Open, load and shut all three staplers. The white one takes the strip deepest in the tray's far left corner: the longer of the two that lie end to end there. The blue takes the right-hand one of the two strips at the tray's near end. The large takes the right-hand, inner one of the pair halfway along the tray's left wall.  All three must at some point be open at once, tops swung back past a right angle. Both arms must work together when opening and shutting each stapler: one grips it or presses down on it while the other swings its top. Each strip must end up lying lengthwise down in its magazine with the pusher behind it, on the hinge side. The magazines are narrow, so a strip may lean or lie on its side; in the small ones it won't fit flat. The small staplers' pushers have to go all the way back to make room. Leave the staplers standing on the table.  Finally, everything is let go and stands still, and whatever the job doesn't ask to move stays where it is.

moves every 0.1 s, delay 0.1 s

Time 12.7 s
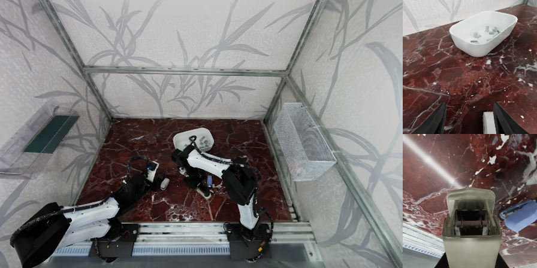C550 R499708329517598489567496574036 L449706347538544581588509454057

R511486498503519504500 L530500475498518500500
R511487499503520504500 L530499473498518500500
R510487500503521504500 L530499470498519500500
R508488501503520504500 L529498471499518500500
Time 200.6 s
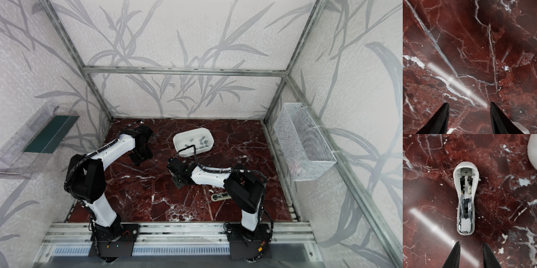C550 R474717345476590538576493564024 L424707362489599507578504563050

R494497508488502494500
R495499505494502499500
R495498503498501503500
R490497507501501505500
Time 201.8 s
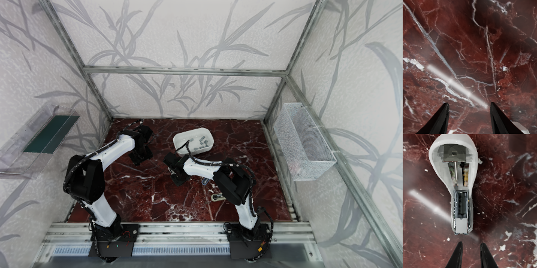C550 R476721344489597521576494564020 L424707363490599509579503561050

R485491514505502507500
R485491514505502507500
R485490514505501507500
R485490514505501507500
R485490514505502507500
R485490514505502507500
R485490514505502507500
R485490514505501507500
R485490514505501507500
R486491513505501507500
R486491513505501507500
R487491512505501506500
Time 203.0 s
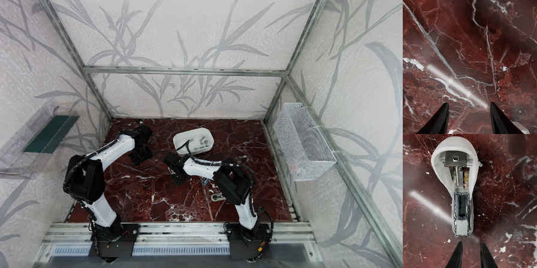C550 R475721344488597522576495564020 L424707363490599509579503561050

R488491512504501506500
R488492511504501506500
R488492511504502506500
R488492511504501506500
R489492511504501506500
R489492511504501506500
R489492510504501505500
R489492510504501505500
R489492510504501505500
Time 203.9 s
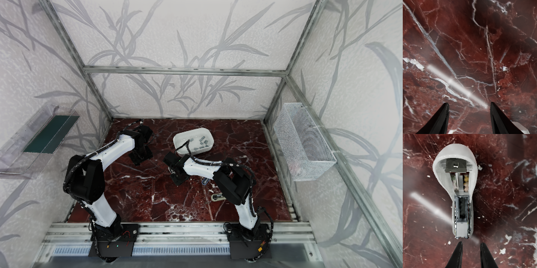C550 R475721345487597523577495564020 L424707363490599509579503561050

R488492513504501505500
R486493515504501505500
R485493518504501505500
R483491520504501506500
R482489521504501506500
R484488518504501506500
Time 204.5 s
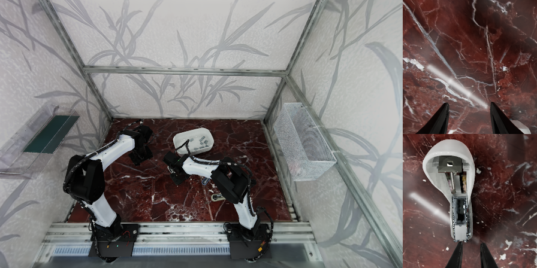C550 R474723346488597522577495563020 L424707363490599509579503561050

R486488514504500506500
R488489511504500505500
R488489511504500505500
R488489511504500505500
R488489511504500505500
R488489511504500505500
R488489511504500505500
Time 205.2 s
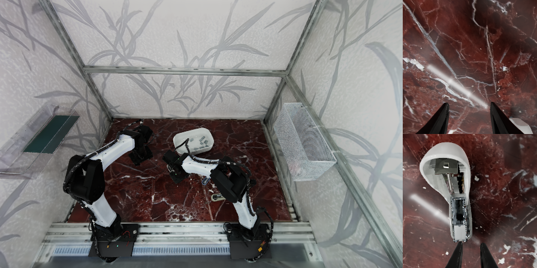C550 R473722348487597523578495563020 L424707363490599509579503561050

R489490510504500505500
R492493508503500504500
R495496505502500503500
R496497503
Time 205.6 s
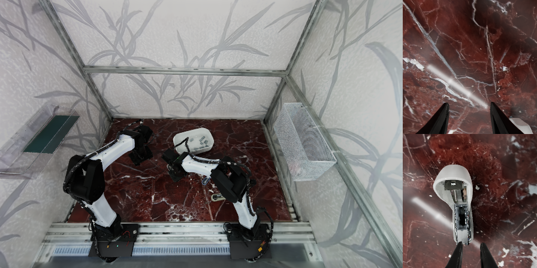C550 R471721350485596525578496563020 L424707363490599509579503561050

R496497503
R496497503
R496497502
R496497503
R497497502
R497497503
R497497502
R496497502
R496497502
R497497502
R497497502
R497497502
R497497502
R498497501
R499497500
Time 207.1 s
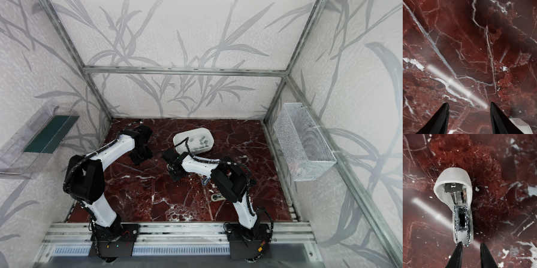C550 R471721350484595525578496563019 L424707363490599509579503561050

R500498499
R501498499
R501498498
R502498498
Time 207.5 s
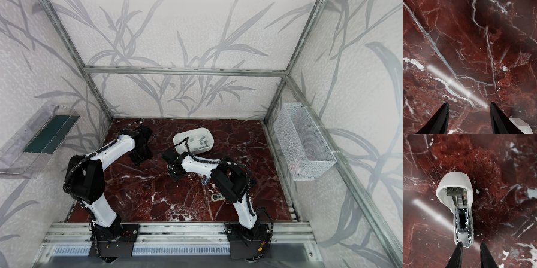C550 R470720350483595526578496563019 L424707363490599509579503561050

R502498498
R502498498
R502498498
R502498498
R502498498
R501497499
R500495500
R499495500
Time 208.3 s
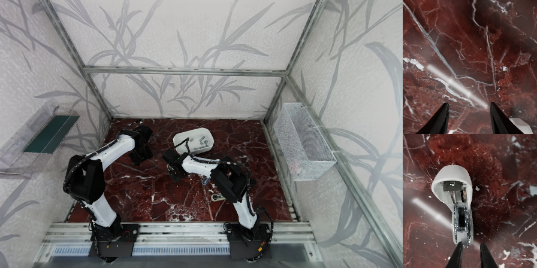C550 R471721350484595525578496563019 L424707363490599509579503561050

R499495500
R499495500
R499496500
R499496500
R499496500
R499496500
R499496500
R499496500
R499497500
hold
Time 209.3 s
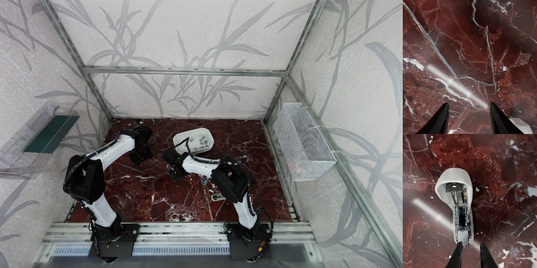C550 R471720350483595526578497563019 L424707363490599509579503561050

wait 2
R501500498
R503500497
R503500498
R502500499
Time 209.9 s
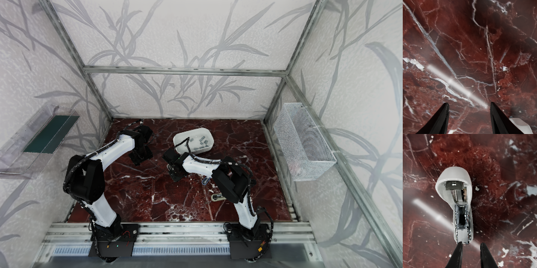C550 R471720350483595526578497563019 L424707363490599509579503561050

hold
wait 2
R501503499
R501506498
R502508498
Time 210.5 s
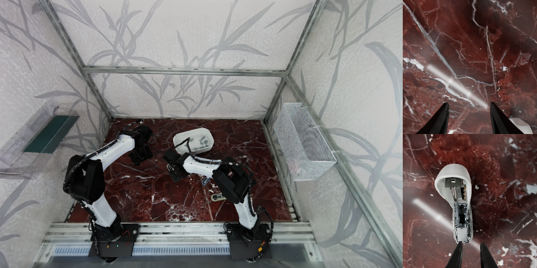C550 R472720349483595526578497563019 L424707363490599509579503561050

R501508499
R502509498
R503511497
R505512496
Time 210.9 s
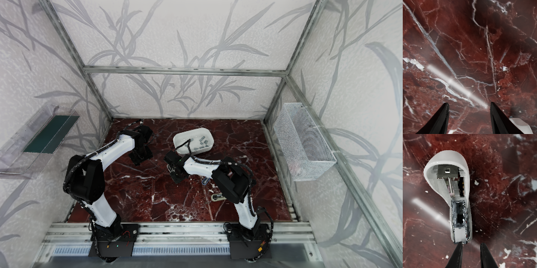C550 R473723348483595526578497563019 L424707363490599509579503561050

R504510497
R505512496
R507514495
R508516494498500497500
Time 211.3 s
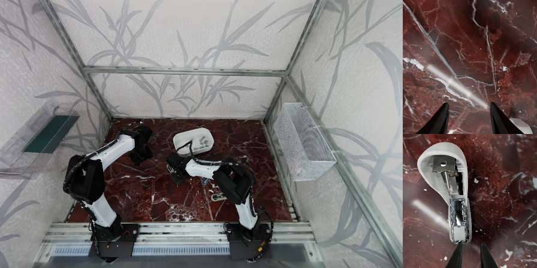C550 R473724348481594528578497563019 L424707363490599509579503561050

R509519493497500497500
R510519493497500496500
R510519493497500495500
R509519492496500495500
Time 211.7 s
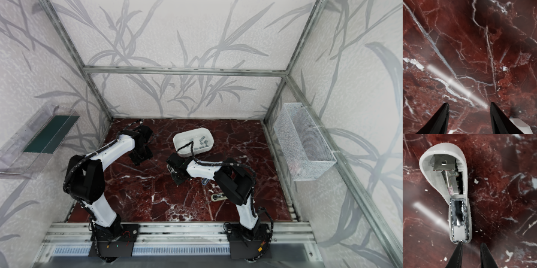C550 R473724348479593529578498563019 L424707363490599509579503561050

R510519493496500494500
R510519493496500494500
R510519493496500494500
R510519493496500494500
R510519493496500494500
R510519493496500494500
R510518493496500494500
R510518493496500494500
R509510494496499494500
R507502495496499494500
R506495496496498494500
R503486498497497495500
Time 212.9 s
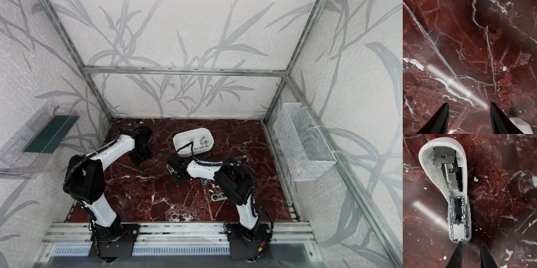C550 R474724347481594528578497563019 L424707363490599509579503561050

R494475506499497498500
R488468510
R486475513
R488486513
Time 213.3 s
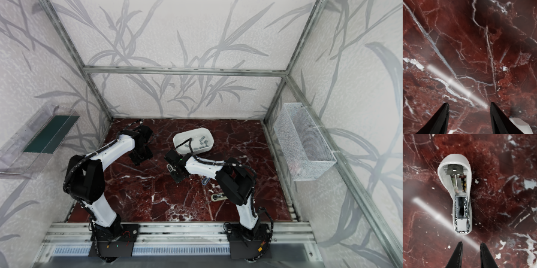C550 R472717349481594527576497565019 L424707363490599509579503561050

R492500511498499497500
R497508507497500496500
R500511504497500497500
R500510502
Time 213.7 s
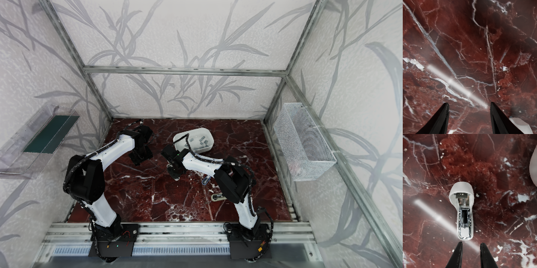C550 R470715351481595526576497565019 L424707363490599509579503561050

R499511503
R499513502
R500516502
R500517502
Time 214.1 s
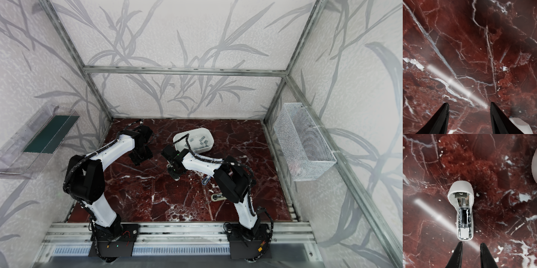C550 R470715351481595526576497565019 L424707363490599509579503561050

R500514502
R499511503
R499509503
R499509502
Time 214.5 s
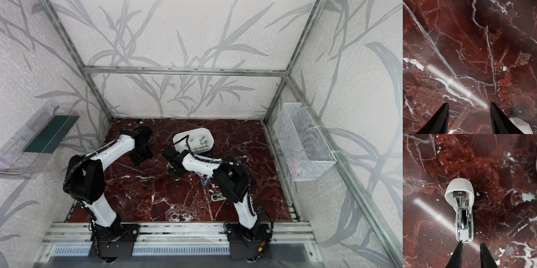C550 R470717351482595526576497565019 L424707363490599509579503561050

R500509502
R500509502
R500509502
R500509502
R500509502
R500509502
R500509502
R500509502
R500508502
R500505502
R499502501
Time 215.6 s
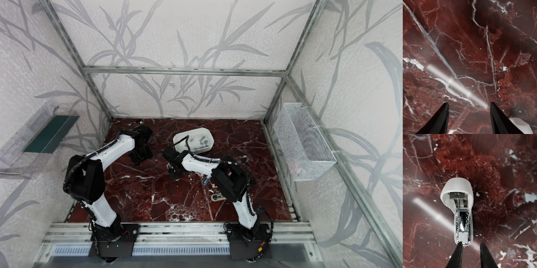C550 R470719351482595525576497565019 L424707363490599509579503561050

R499501501
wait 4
R500505501
R500507501
R501510501
R502511500
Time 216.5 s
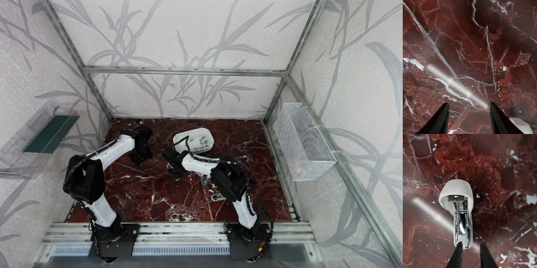C550 R470720352482595525576497565019 L424707363490599509579503561050

R504513498
R505513496
R506512496
R508513494
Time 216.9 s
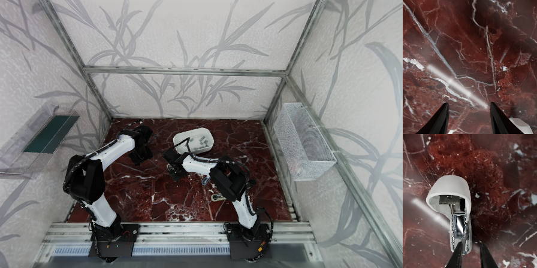C550 R470723352482595526576497565019 L424707363490599509579503561050

R510515491
R512517489498500497500
R514520488497500495500
R516522486496500494500
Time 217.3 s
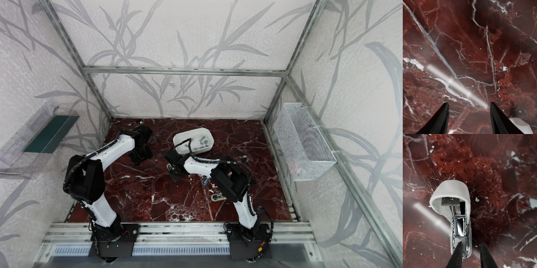C550 R470723353477593529576498565019 L424707363490599509579503561050

R516523486495500494500
R517523485494500493500
R518523484494500492500
R519523483493500491500
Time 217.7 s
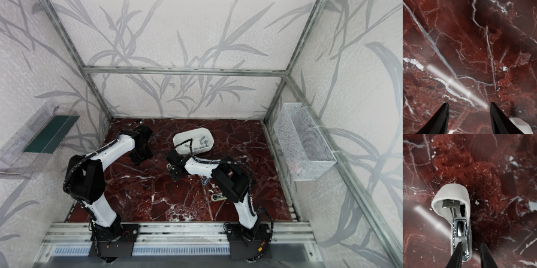C550 R469723353475592531576499565019 L424707363490599509579503561050

R519523483493500491500
R519523483493500491500
R519523482493500491500
R519523482493500491500
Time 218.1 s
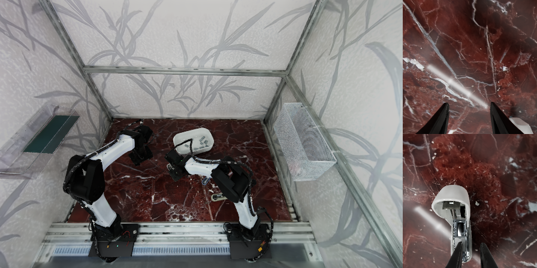C550 R469723354475591532576499565019 L424707363490599509579503561050

R520523482493500490500
R520523483492500490500
R520523483492500490500
R517523486492500490500
R514523489492500490500
R511523492492500490500
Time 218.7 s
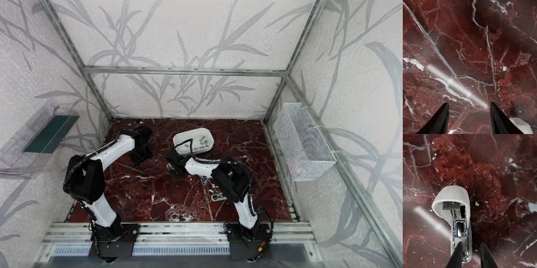C550 R469723354474591532576499565019 L424707363490599509579503561050

R509523495493500491500
R508523495493500491500
R508523495493500491500
R508523496493500490500
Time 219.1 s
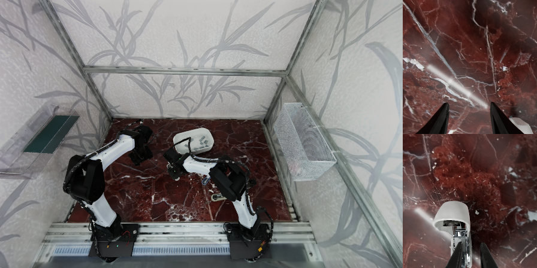C550 R466723356475591532577499564019 L424707363490599509579503561050

R508523496493499490500
R510524493493499491500
R513524490493499491500
R508502494493500491500
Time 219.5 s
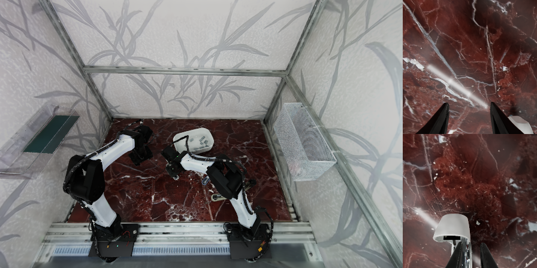C550 R464723359475592531576499565019 L424707363490599509579503561050

R501480500493500491500
R502469499494500492500
R504459498496500495500
R511470487497500496505
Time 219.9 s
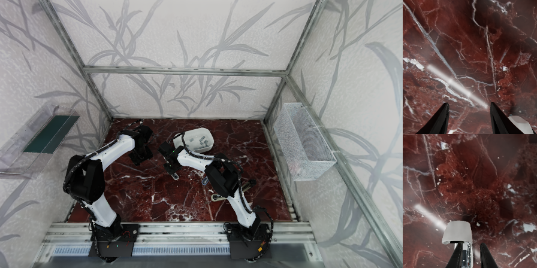C550 R462718360480594527576497565019 L424707363490599509579503561050

R515481479497500497505
R514485477
R510483483
R504481485
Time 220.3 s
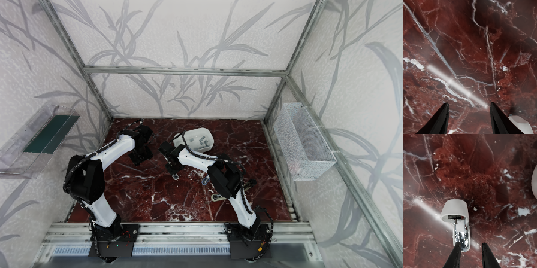C550 R467716356484596524576496565023 L424707363490599509579503561050

R502482486502501502500
R502484485502501502500
R501483487503501503500
R500482489503501503500
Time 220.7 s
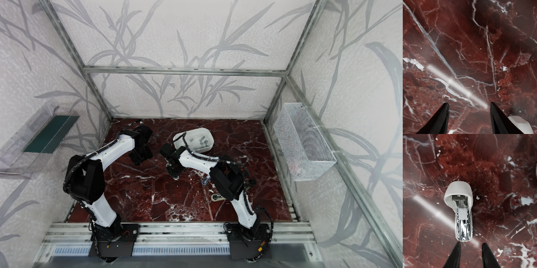C550 R469716352485596522575496566023 L424707363490599509579503561050

R500482490503502503500
R499482492503502503500
R499483494503502503500
R499484497503502503500
